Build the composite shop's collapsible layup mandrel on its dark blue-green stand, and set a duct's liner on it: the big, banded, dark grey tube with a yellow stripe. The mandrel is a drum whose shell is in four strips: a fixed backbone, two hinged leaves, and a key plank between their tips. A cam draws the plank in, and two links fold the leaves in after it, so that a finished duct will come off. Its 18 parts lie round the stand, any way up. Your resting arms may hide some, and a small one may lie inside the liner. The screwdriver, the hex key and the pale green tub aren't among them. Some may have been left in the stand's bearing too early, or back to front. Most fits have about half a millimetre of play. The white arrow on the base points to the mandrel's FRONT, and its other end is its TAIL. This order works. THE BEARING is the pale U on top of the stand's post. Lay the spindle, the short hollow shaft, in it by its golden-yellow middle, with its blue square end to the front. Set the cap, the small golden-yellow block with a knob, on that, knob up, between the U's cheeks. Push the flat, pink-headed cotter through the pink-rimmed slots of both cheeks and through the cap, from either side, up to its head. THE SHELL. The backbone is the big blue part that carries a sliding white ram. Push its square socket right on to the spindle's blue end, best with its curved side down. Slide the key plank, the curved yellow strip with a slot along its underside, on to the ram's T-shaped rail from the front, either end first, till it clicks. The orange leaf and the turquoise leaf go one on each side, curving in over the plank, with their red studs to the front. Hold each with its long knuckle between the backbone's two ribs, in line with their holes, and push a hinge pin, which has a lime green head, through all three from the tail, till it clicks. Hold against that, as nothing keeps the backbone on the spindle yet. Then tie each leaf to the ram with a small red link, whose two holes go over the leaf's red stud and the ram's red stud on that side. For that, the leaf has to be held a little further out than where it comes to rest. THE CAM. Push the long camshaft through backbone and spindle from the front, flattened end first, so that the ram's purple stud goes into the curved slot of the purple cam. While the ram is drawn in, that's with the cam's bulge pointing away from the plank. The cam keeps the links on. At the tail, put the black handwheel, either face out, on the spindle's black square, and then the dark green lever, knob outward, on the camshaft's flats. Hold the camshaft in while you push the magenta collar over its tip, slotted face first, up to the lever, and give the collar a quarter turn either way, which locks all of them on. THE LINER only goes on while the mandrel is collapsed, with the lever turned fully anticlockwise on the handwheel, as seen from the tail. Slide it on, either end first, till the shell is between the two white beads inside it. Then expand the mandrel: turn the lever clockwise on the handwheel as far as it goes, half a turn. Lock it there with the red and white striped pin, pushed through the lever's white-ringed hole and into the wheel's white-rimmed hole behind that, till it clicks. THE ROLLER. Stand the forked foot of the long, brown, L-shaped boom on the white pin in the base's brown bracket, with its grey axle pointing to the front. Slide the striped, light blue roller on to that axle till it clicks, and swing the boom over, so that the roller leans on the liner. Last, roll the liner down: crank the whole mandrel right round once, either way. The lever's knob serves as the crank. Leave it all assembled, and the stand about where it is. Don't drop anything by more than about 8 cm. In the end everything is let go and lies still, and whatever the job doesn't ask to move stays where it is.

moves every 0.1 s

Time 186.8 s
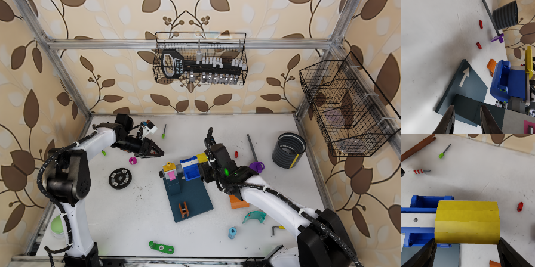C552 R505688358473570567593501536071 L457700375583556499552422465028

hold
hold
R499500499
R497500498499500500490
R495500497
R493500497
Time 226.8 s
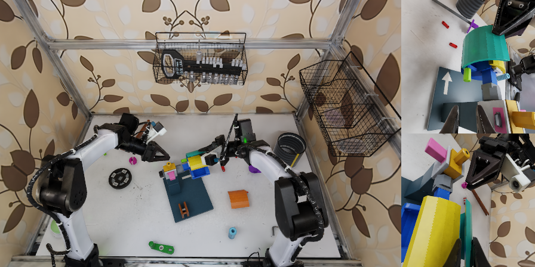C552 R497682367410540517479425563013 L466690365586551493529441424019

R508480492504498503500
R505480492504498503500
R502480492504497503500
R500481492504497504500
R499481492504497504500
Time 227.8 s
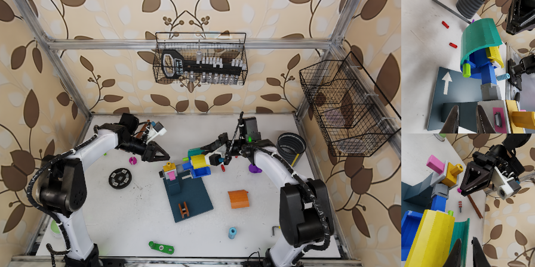C552 R498675364408536516480422559013 L466690365586551493529441424019

R500506502
R501507503
R501507503
R501507503
R500506503
R500506503
R500506502
R500504502
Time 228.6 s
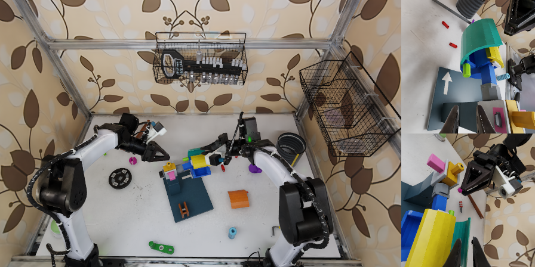C552 R498676365408536516480422560013 L466690365586551493529441424019

R500502501
hold
hold
hold
hold
R506502498494503494500
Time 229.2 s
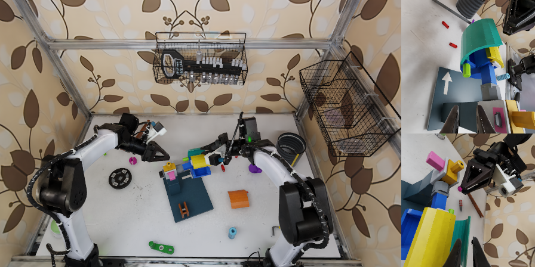C552 R499677365409537517480422560013 L466690365586551493529441424019

R512503496488505489500
R517502496483507485500
R520501496481507483500
R522507495479506482500
R522514492476505481500
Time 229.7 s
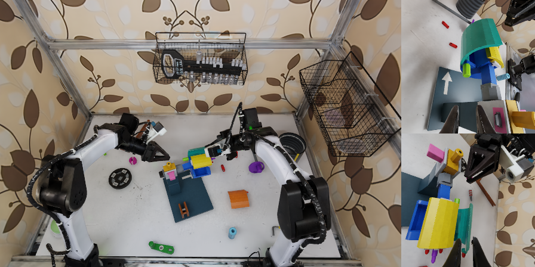C552 R504676367418554517474438574013 L466690365586551493529441424018

R521518490475504480500
R520518489475503480500
R519518487475503480500
R518518486475502480500
R514518485477502482500
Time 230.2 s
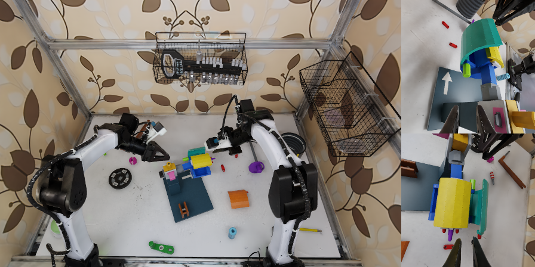C552 R509682368433574504468466588013 L466690365586551493529441424018

R511517486480501484500
R508512485485501489500
R502507487490500493500
R498504490493500497500
R496503494495500498500
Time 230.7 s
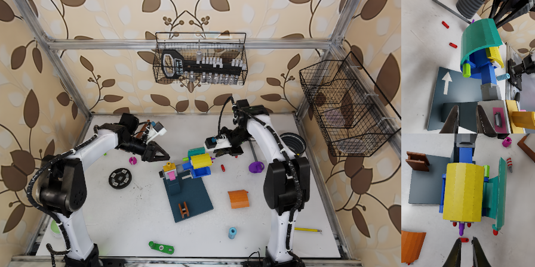C552 R512687367441581496466480592013 L466690365586551493529441424018

R495505494496499499500
R494505494497499499500
R494504493497499500500
R495504493497499500500
R497504492496499500500
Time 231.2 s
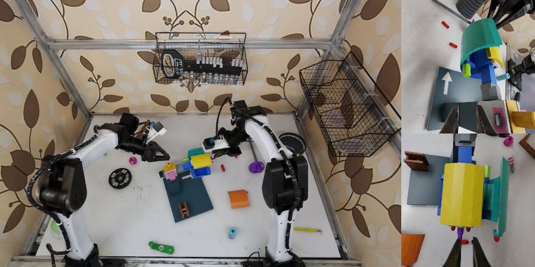C552 R510688367442581495466481592013 L466690365586551493529441424018

R498503492496499500500
R498502492496499500500
R498502492496499500500
R498502492496499500500
R498502493496499500500
R498502493497500500500
R499501495
R500500497
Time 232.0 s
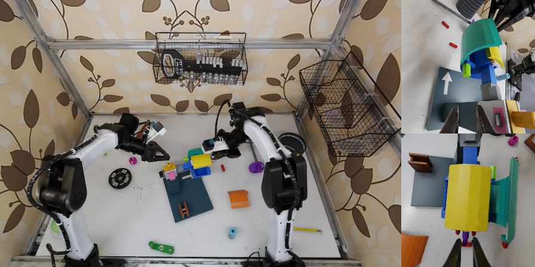C552 R510690366442581492465484592013 L466690365586551493529441424018

R500497499
R500497500
R500497500
R500497500
R500497500
R500497500
R499497500
R499497500
R500497500
R497497499
R494496499
R493496498
R491494498501500501500
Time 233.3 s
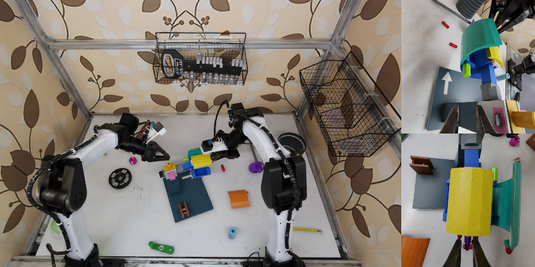C552 R509690365442581491466486593013 L466690365586551493529441424018

R492494498
R492494499
R493493500502499501500
R491493499
R490492499502498502500
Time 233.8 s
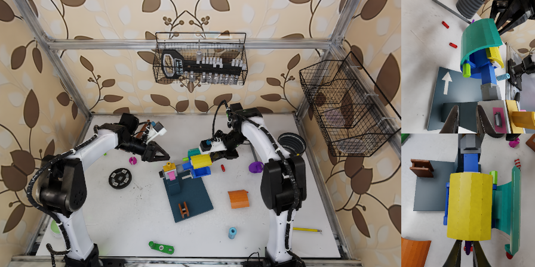C552 R508690364442581491467487593013 L466690365586551493529441424018

R488492499502498502500
R487491498502498502500
R485490498502498502500
R483490498502497502500
R482489497502497503500
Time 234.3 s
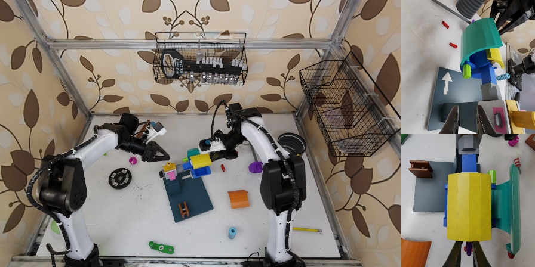C552 R507689364443581491467487594013 L466690365586551493529441424018

R480489496502497503500
R480490495502497503500
R481490496502498503500
R483490497503498503500
R483490497502498503500
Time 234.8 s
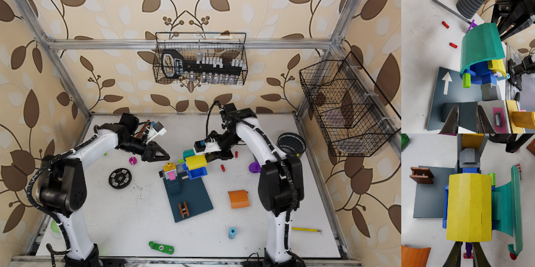C552 R503689363442581490466487593013 L466690365586551493529441424018

R484491497502498503500
R485491497502499503500
R486491497502499503500
R487490497502498504500
R488491497502498504500
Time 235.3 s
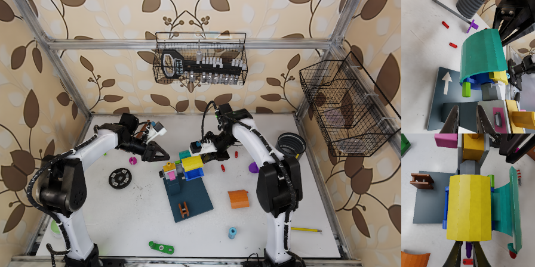C552 R499688361442581490465487593013 L466690365586551493529441424018

R489492497502498504500
R489492497502498504500
R489492496502498504500
R489492497502498504500
R489492497502498504500
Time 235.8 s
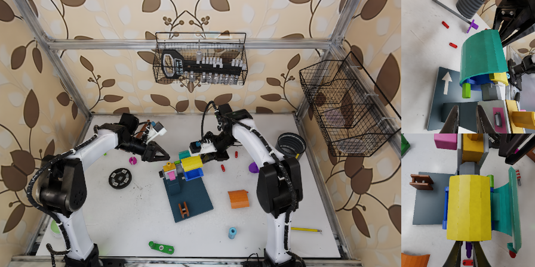C552 R499688361442581490466487593013 L466690365586551493529441424018

R490492497501498504500
R490492497502498504500
R489492497502497504500
R490492497501497503500
R491493497501498503500
R491494497500498503500
R492494497500498503500
R492495497500498503500
R492495497500498503500
R492495497500498503500
R492495497500498503500
R492495497500498503500
R492495497500498503500
R492495497500498503500
R492495497500498503500
R492495497500498503500
R496497498500499502500 L503496507507502496491
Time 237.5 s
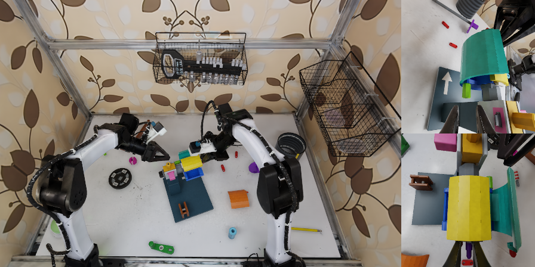C552 R499687361441580491466486593013 L466690365586551493529441424016

R499499499500499500500 L505491514514504491491
R502498499 L509487519520506488487
R505498499 L511485521523508486492
R508495499499499500500 L514488519521508487500
R512492498 L515490517519508488500
